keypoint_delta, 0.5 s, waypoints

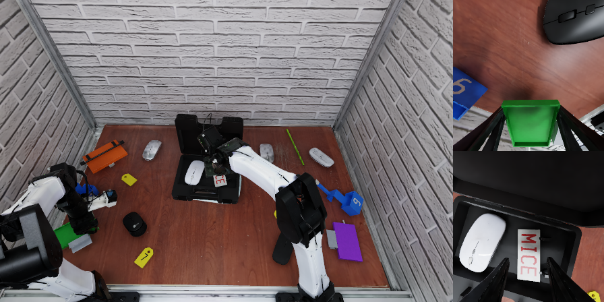R -16 755 535, -9 89 44, 98 1 18, 57. L -450 821 359, 0 100 0, 56 0 -83, 77. Camera 881, 1 77 63, 100 -2 0

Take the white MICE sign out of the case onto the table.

R502511490496501500505501502 L500500500495501508505501493
